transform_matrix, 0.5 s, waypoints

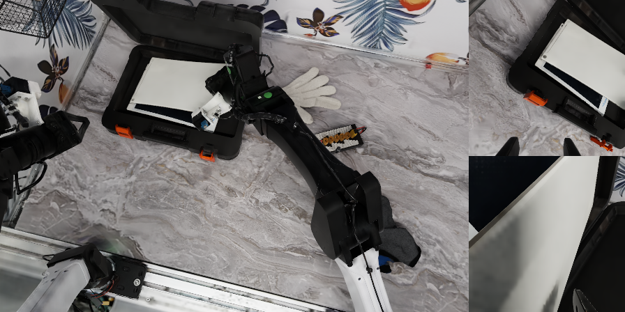R 489 155 93, 44 62 -65, 22 62 75, 39. L 276 386 191, 69 -6 -72, 39 -80 45, 37. Camera 93 9 752, 32 8 -94, 23 -97 0
right matrix: -0.871 0.222 0.438 0.489 0.472 0.625 0.622 0.155 -0.136 0.749 -0.649 0.093; gripper: 0.039
left matrix: 0.605 0.394 0.692 0.276 0.592 -0.803 -0.061 0.386 0.532 0.447 -0.719 0.191; gripper: 0.037

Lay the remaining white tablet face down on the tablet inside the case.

right matrix: -0.814 0.324 0.482 0.484 0.545 0.714 0.440 0.144 -0.202 0.621 -0.757 0.051; gripper: 0.040
left matrix: 0.042 0.583 0.811 0.363 0.918 -0.343 0.199 0.320 0.394 0.737 -0.550 0.257; gripper: 0.073
